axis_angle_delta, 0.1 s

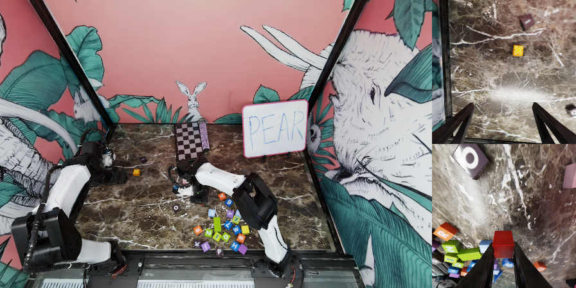R 248 -6 53, 0 -1 -100, 99 -11 0, 29. L 296 366 127, 28 3 -96, 11 -99 0, 93. Camera -111 -73 895, 62 1 -78, 1 -100 0

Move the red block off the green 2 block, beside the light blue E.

right position: -0.1 0.0 -0.3; rotation: -0.44 0.38 0.82 1.0; gripper: 1.9
